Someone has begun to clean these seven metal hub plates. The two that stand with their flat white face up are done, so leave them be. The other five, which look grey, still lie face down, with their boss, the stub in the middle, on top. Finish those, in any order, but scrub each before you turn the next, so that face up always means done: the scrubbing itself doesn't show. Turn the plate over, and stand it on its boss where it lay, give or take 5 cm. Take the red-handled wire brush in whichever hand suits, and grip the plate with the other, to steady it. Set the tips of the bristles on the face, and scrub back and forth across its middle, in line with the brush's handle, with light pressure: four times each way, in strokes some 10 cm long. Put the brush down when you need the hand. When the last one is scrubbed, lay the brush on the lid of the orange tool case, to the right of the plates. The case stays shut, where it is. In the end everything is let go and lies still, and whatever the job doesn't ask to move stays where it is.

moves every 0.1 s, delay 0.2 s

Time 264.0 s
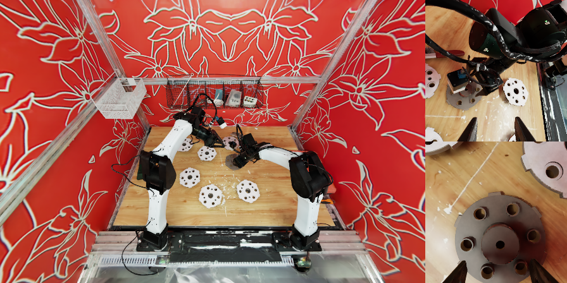C550 R537691368469590530571501571066 L513641362582557492516464408036

R492502512503500501500
R493502513503501501500
R493502513503501501500
R493502513503501501500
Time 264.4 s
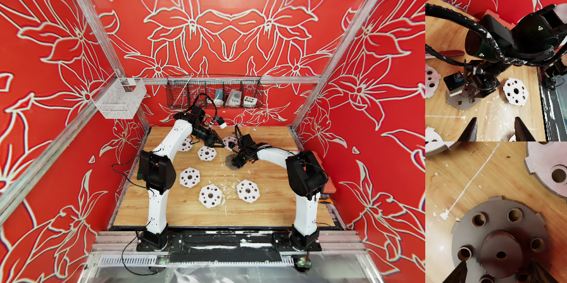C550 R536693369469590530570501571066 L513641362582557492516464408036

R494501511503501501500
R494498510503501501500
R495497510503501501500
R495497509
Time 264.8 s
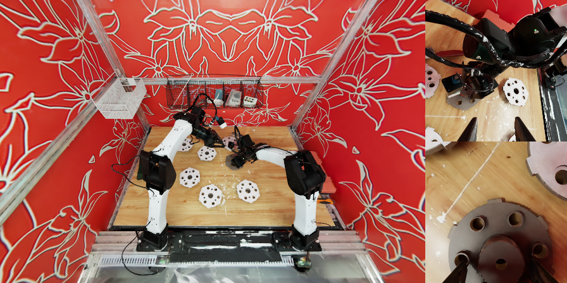C550 R535695370468590530570501571066 L513641362582557492516464408036

R496497509
R497498508
R498499505
R500500503
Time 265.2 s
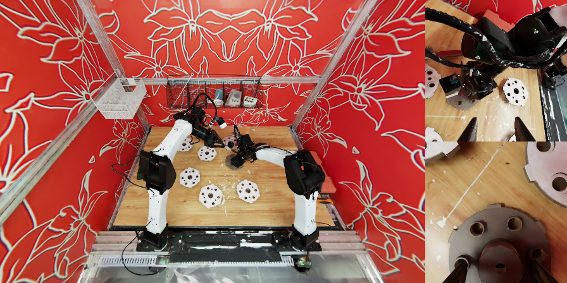C550 R534694371468589531570501571066 L513641362582557492516464408036

hold
hold
hold
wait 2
R501500500500500500460
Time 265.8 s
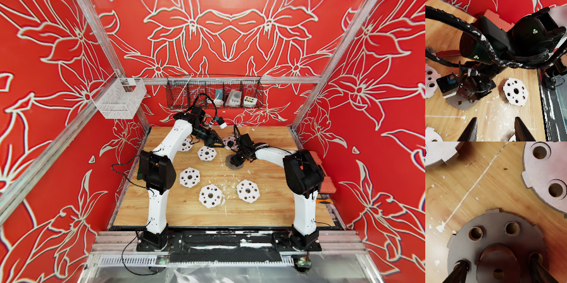C550 R534694372467589532571500571066 L513641362582557492516464408036

R500500500500500500460
R500500500500500500460
R501500500500500500460
R501500500500500500460
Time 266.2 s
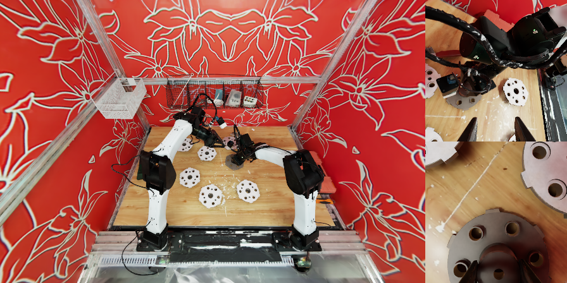C550 R534694372468589533571500571042 L513641362582557492516464408036

R501500500500500500460
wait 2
R501495500
R500490500
R500477499501500500490
R500464498502500500490
R500461496509499501490
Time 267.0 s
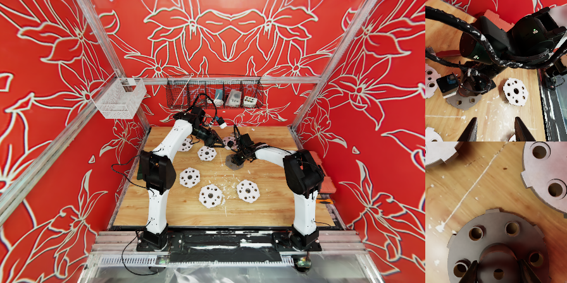C550 R534694372468589532571500571042 L513641362582557492516464408036

R500457493516499502490
R499459490524498503490
R497465490530497503490
R498466497534495504490
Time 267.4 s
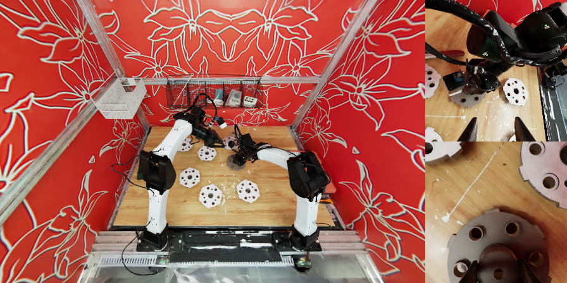C550 R536690369470589535571497570042 L513641362582557492516464408036

R499462504536493505490
R501451511539491506490
R500442515541490507490
R496435515542489507490
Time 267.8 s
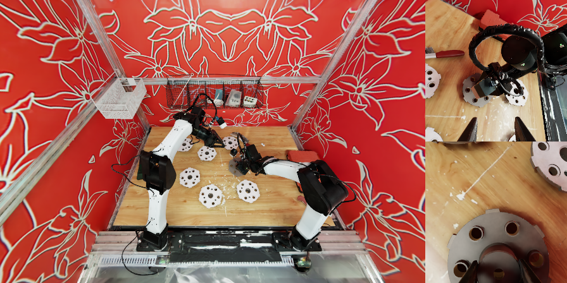C550 R539691360468581549567483572042 L513641362582557492516464408036

R492432514541489507490
R484427513541490507490
R479423511542491508490
R478421507542493509490
